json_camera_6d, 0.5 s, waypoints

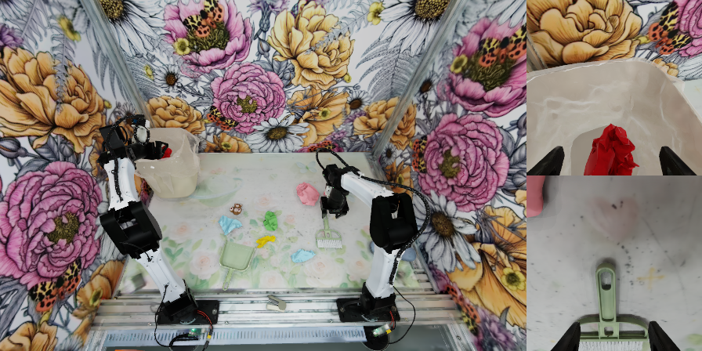R 282 170 940, 0 71 71, 100 3 -2, 53. L -422 -122 878, 21 -35 91, 98 13 -18, 79. Camera 884, 0 -64 -77
{"right": {"position": [0.282, 0.170, 0.940], "rotation": [0.036, -0.708, 0.705, 0.999, 0.026, -0.025], "gripper": 0.053}, "left": {"position": [-0.422, -0.122, 0.878], "rotation": [0.055, -0.930, -0.364, 0.976, 0.128, -0.178], "gripper": 0.079}}

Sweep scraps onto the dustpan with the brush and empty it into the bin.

{"right": {"position": [0.282, 0.170, 0.940], "rotation": [0.036, -0.708, 0.705, 0.999, 0.026, -0.025], "gripper": 0.052}, "left": {"position": [-0.417, -0.135, 0.856], "rotation": [0.084, -0.905, -0.417, 0.978, 0.154, -0.138], "gripper": 0.080}}
